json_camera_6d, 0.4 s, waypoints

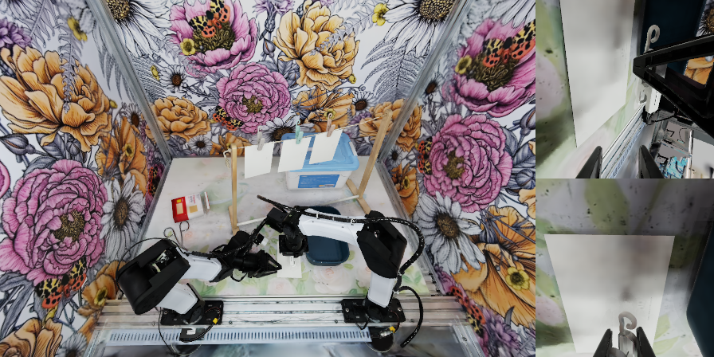R 92 286 860, 2 67 74, 100 -2 -1, 18. L 31 326 818, 88 33 34, 48 -61 -63, 30. Camera 882, 0 -65 -76
{"right": {"position": [0.092, 0.286, 0.860], "rotation": [-0.006, -0.740, 0.672, 1.000, -0.018, -0.011], "gripper": 0.018}, "left": {"position": [0.031, 0.326, 0.818], "rotation": [0.002, -0.722, 0.692, 0.479, -0.606, -0.635], "gripper": 0.030}}

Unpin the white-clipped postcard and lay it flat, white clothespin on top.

{"right": {"position": [0.087, 0.298, 0.874], "rotation": [-0.007, -0.740, 0.673, 1.000, -0.010, 0.000], "gripper": 0.006}, "left": {"position": [0.016, 0.328, 0.811], "rotation": [0.022, -0.718, 0.695, 0.483, -0.601, -0.637], "gripper": 0.030}}
